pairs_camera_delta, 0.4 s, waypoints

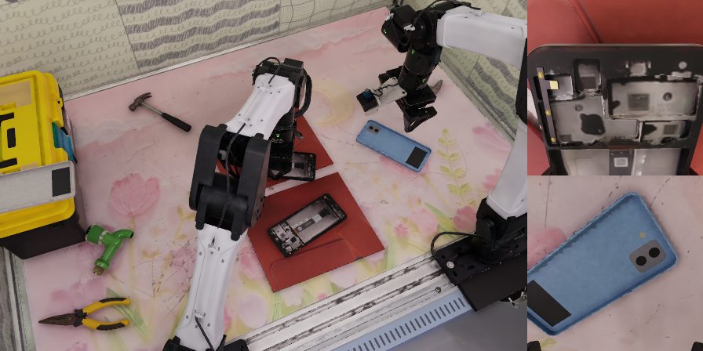R 304 -142 963, 0 53 85, -33 -80 50, 90. L 29 -31 944, -1 54 84, 11 -83 54, 73. Camera 837, 0 -52 -86

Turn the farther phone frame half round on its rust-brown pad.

R: position x=+0 y=+0 z=+0 rotation rx=+0.0 ry=+0.0 rz=+0.0 grip=+1 | L: position x=+0 y=-3 z=-2 rotation rx=+0.7 ry=+0.7 rz=+1.1 grip=-4
